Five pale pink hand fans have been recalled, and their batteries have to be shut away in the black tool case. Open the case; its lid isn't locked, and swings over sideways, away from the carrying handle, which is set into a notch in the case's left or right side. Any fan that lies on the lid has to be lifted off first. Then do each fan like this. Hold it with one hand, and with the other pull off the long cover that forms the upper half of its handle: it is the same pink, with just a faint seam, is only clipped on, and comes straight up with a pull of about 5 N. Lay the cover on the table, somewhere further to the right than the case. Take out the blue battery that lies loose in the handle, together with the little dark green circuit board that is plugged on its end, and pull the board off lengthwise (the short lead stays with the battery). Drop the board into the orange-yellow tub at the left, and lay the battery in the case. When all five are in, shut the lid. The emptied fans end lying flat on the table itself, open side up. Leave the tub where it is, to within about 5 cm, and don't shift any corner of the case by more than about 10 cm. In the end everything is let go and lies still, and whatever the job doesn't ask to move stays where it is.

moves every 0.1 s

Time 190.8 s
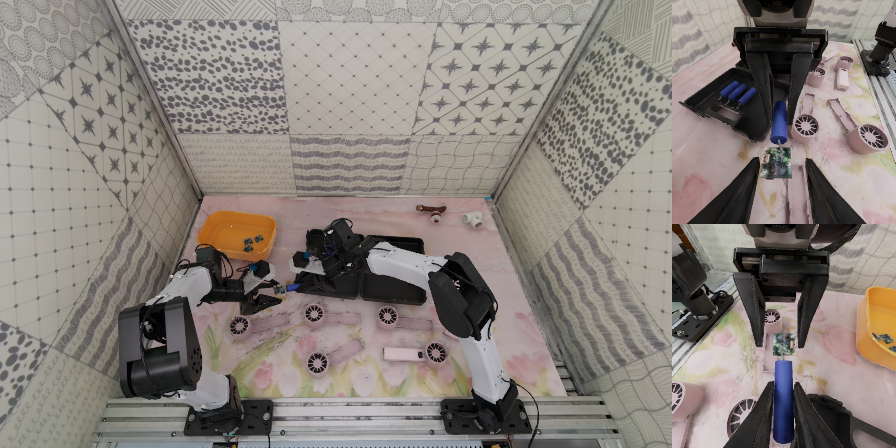C551 R472693350417551477474501597018 L463692345584550520525497403051

L504496507503499501500
L502495505503499501500
L502496504503500501500
L502496503503500501500
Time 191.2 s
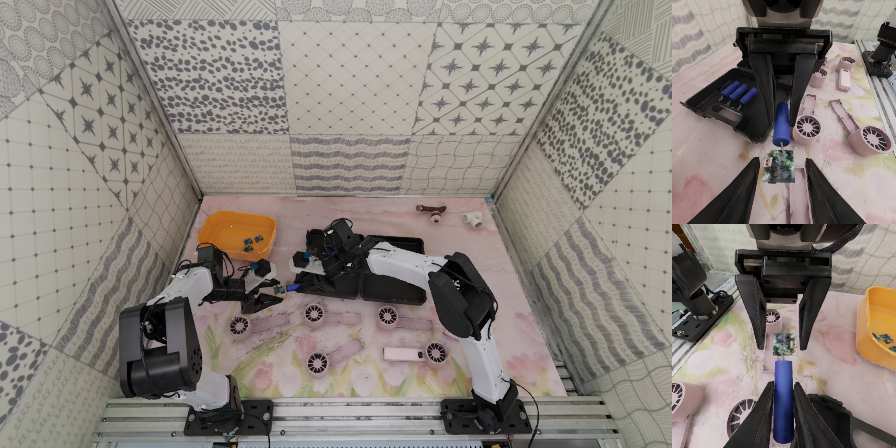C551 R472693350417551477474501597018 L463692346584550521526497403051

L502495503503500502461
L501496503503500501461
L500498502502500501480
L500499501501500500486
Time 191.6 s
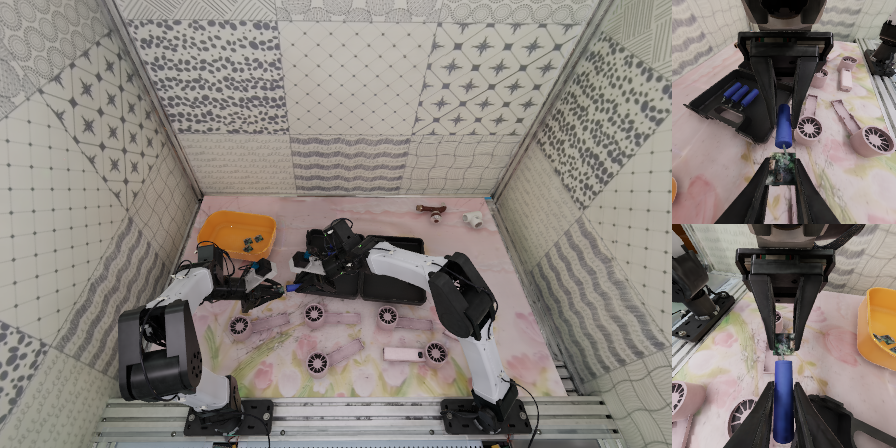C551 R472692350417551477473501596018 L463691346584550522526498403026

L500499501501500500486
L501499500501500500486
hold
hold
hold
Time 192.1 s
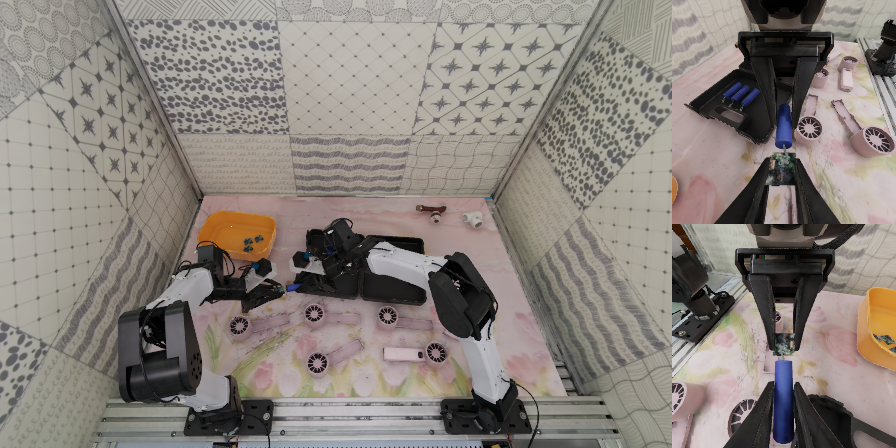C551 R472692350417551477473501596019 L463691346583551522526499404026

hold
R503503501499501498490 L499498500
R505506502499502497490 L497498499
R506508501499502496490 L493497498
R508510502499503495490 L489496498
R510511502499503494490 L485494496
R512511504498504494490 L481493496
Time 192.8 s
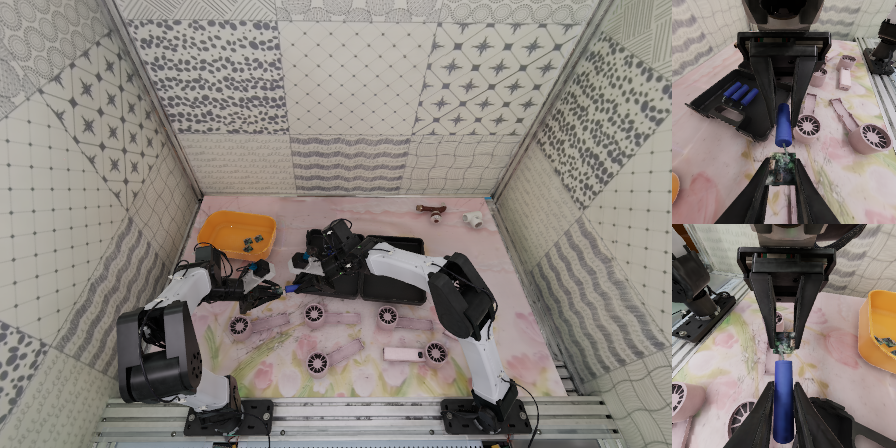C551 R472692349417550476473500596019 L461690345583551522526499403026

R516512505498504494490 L476492496
R518513506498504494490 L474492495
R517508508499504495490 L478495508498499500490
R516502508500504496490 L483499520496498500490
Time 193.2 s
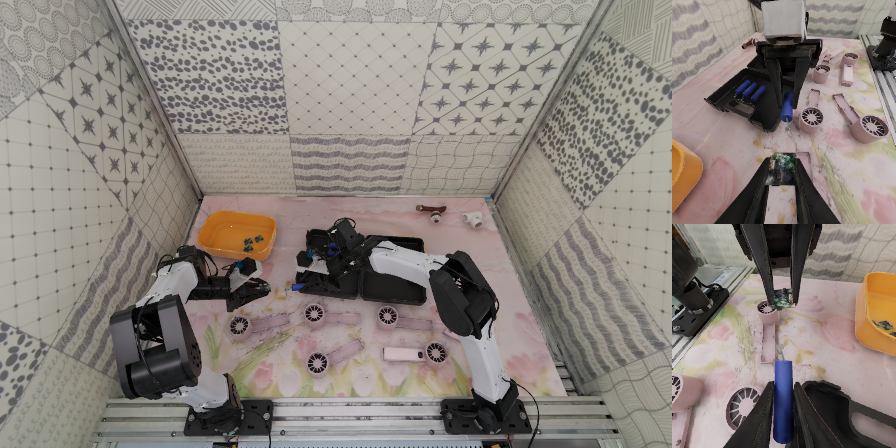C551 R476696352419555480478503597019 L454687347582551525527502404026

R518499512500505496490 L485501532496496501490
R520496516501506495490 L484503537495493501490
R522494518501507495490 L483505539495492502490
R522491519502507495490 L482506542494491503490
